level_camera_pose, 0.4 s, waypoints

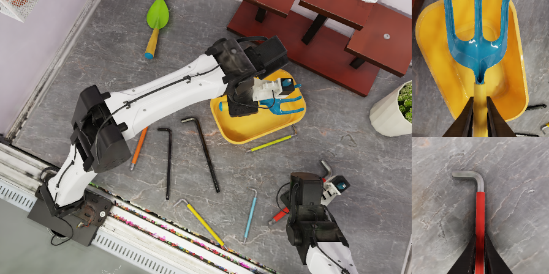R 270 738 -12, 37 88 28, 59 1 -81, 13. L 103 655 222, 24 97 2, 10 -1 -99, 22. Camera 752, 1 98 20, 100 -1 0
R567684247537588528559501419013 L526664306524597502510499401022

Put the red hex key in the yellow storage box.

R567685246538589526558499419000 L526679305524597502510499400000
